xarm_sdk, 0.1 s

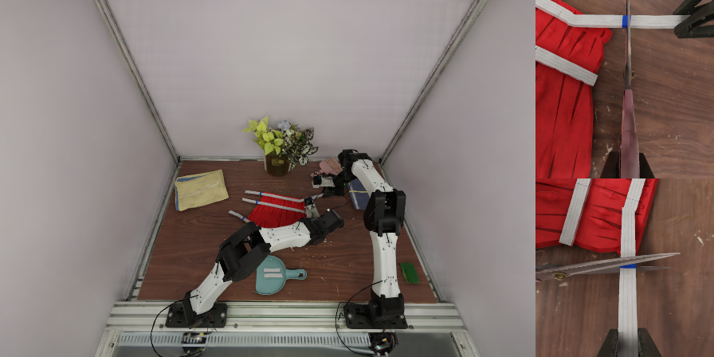R 478 -198 68, -1 45 -89, 100 4 1, 12. L 336 -144 69, 66 -23 -72, 10 -92 38, 9. Camera -98 64 895, 63 0 -78, 0 -100 0
right.set_servo_cartesian([477.5, -198.2, 68.2, 179.6, -26.8, 92.8])
right.set_gripper_position(108)
left.set_servo_cartesian([336.2, -144.4, 69.5, 152.1, -35.7, 23.1])
left.set_gripper_position(81)

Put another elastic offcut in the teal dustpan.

right.set_servo_cartesian([473.8, -198.1, 69.4, 180.5, -26.9, 91.8])
right.set_gripper_position(61)
left.set_servo_cartesian([337.1, -136.3, 97.3, 153.5, -22.0, 16.0])
left.set_gripper_position(0)
